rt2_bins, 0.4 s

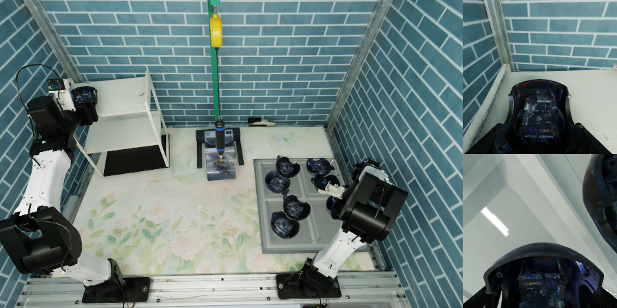R 260 -479 37, 4 7 -100, 79 -61 -2, 84. L 483 426 380, 98 12 -18, 13 -99 0, 76. Camera -148 -47 896, 62 -2 -78, -2 -100 1

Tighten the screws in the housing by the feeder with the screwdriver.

0 129 131 166 131 125 129 24 105 124 139 128 129 128 77
